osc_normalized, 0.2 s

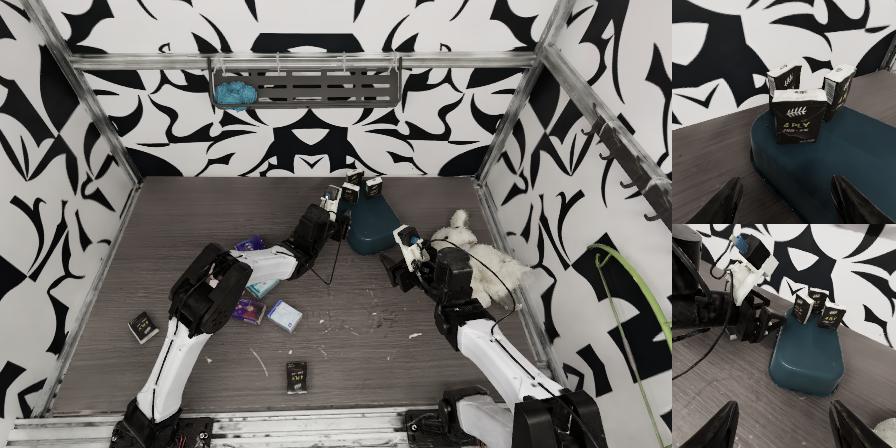R 340 -202 178, 83 45 -33, 51 -84 16, 62. L 529 -73 102, 87 -40 -27, -42 -91 -2, 62. Camera -117 -31 879, 61 -4 -79, -4 -100 2

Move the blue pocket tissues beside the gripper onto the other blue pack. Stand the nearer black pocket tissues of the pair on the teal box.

[-0.084, 0.073, -0.038, -0.079, -0.021, 0.115, -0.42, -0.100, 0.092, 0.018, 0.050, 0.030, -0.019, -0.43]
